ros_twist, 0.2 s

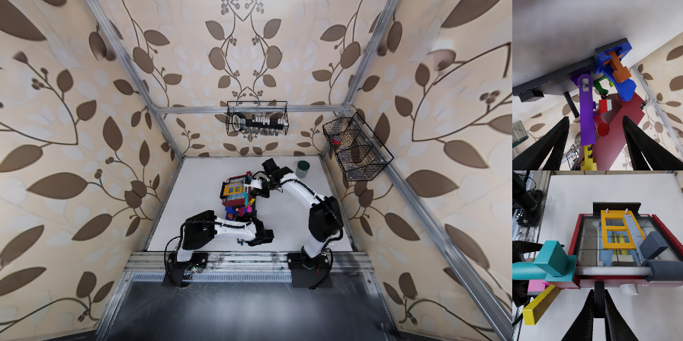R 293 -36 180, 2 65 -76, 100 -4 0, 12. L 203 30 96, 81 36 -46, -13 88 45, 71. Camera -140 -64 896, 64 2 -77, 1 -100 -2

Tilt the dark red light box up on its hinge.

right_twist: {linear: {x: 0.000, y: 0.000, z: 0.000}, angular: {x: 0.00, y: 0.00, z: 0.00}}
right_gripper: {position: 0.000}
left_twist: {linear: {x: 0.000, y: 0.000, z: 0.000}, angular: {x: 0.00, y: 0.00, z: 0.00}}
left_gripper: {position: 0.070}
